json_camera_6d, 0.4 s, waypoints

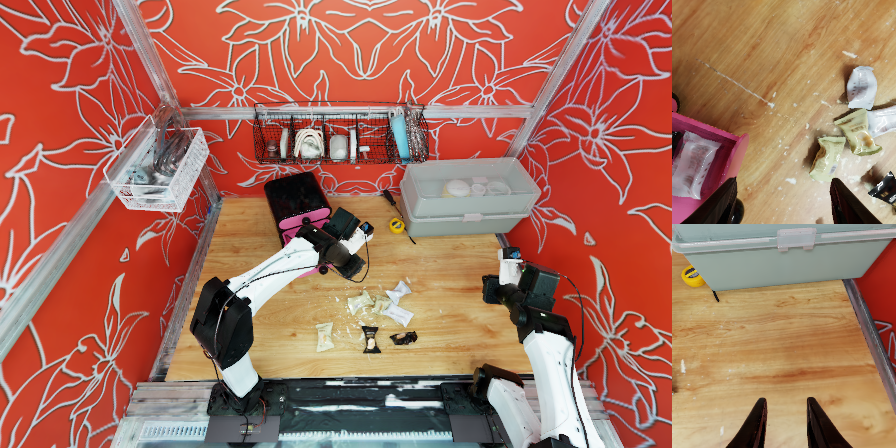R 435 156 792, 8 -18 98, 100 7 -7, 31. L 42 110 833, 34 29 89, 65 61 -45, 64. Camera 874, -1 -64 -77
{"right": {"position": [0.435, 0.156, 0.792], "rotation": [0.052, -0.981, -0.189, 0.996, 0.066, -0.068], "gripper": 0.031}, "left": {"position": [0.042, 0.110, 0.833], "rotation": [0.673, -0.739, -0.018, 0.654, 0.607, -0.451], "gripper": 0.064}}

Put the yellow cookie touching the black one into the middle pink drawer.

{"right": {"position": [0.435, 0.156, 0.792], "rotation": [0.051, -0.981, -0.187, 0.996, 0.065, -0.066], "gripper": 0.030}, "left": {"position": [0.068, 0.209, 0.863], "rotation": [0.872, -0.463, -0.158, 0.282, 0.740, -0.610], "gripper": 0.064}}
